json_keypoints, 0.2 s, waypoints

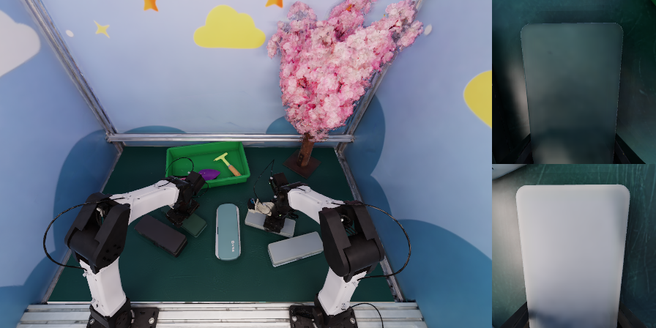R 314 -165 19, 5 24 -97, 95 -31 -2, 68. L 338 181 21, 14 22 -97, 83 -56 -1, 68. Camera -58 -57 808, 65 -2 -76, -1 -100 1
{"right": {"points": [307.6, -193.7, 135.4, 272.1, -151.4, 20.1, 356.1, -178.4, 18.1]}, "left": {"points": [321.6, 155.2, 136.4, 374.6, 156.9, 20.3, 302.3, 206.1, 20.9]}}

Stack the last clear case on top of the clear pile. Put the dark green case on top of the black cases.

{"right": {"points": [303.6, -197.6, 181.5, 269.6, -162.5, 66.5, 337.1, -178.9, 62.6]}, "left": {"points": [314.1, 160.8, 172.4, 356.1, 170.2, 55.1, 297.9, 208.4, 58.0]}}
